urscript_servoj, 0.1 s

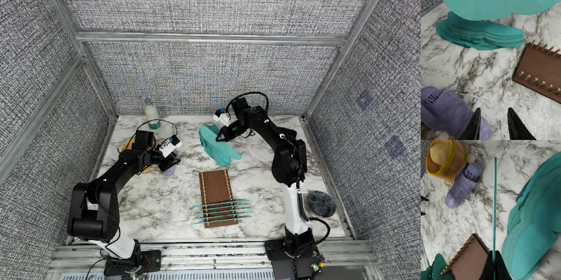R joints 16 130 120 -59 -38 -13, 463 -57 138, 8 66 -75, 62 -62 -48, 2. L joints -10 94 62 -23 36 38, 374 141 129, 36 -66 -67, -87 -50 2, 30. Camera -123 50 896, 61 -7 -79, -8 -100 3
servoj([0.2845, 2.2771, 2.0903, -1.0313, -0.6579, -0.2244]) # right
rq_move(250) # right
servoj([-0.1695, 1.6408, 1.0789, -0.4022, 0.6208, 0.6705]) # left
rq_move(173) # left

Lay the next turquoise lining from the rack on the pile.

servoj([0.2191, 2.3964, 2.1615, -0.7863, -0.7817, 0.2580]) # right
rq_move(255) # right
servoj([-0.3953, 1.5290, 1.0455, -0.5501, 0.4767, 0.6843]) # left
rq_move(172) # left
